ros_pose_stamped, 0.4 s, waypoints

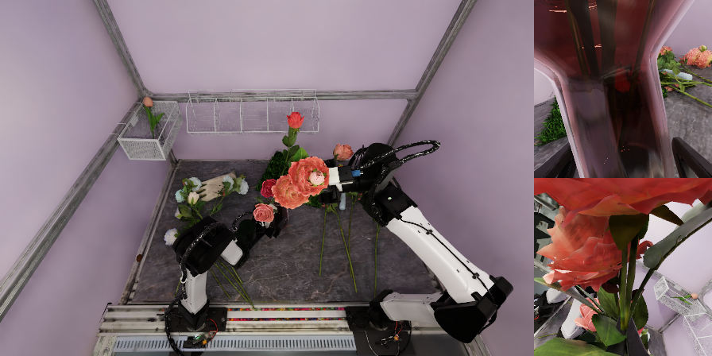R 203 -7 470, -14 99 5, 86 10 51, 3. L 356 30 100, 77 -63 -10, -64 -76 -15, 86. Camera -121 60 878, 65 0 -76, 0 -100 -1
right_pose: {position: {x: 0.2029, y: -0.0071, z: 0.4699}, orientation: {x: -0.300, y: -0.622, z: -0.601, w: 0.403}}
right_gripper: {position: 0.0029}
left_pose: {position: {x: 0.3557, y: 0.0297, z: 0.1001}, orientation: {x: 0.677, y: -0.301, z: 0.648, w: 0.177}}
left_gripper: {position: 0.0859}

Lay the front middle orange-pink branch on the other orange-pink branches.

right_pose: {position: {x: 0.1262, y: -0.0614, z: 0.5947}, orientation: {x: -0.274, y: -0.609, z: -0.627, w: 0.402}}
right_gripper: {position: 0.0000}
left_gripper: {position: 0.0450}
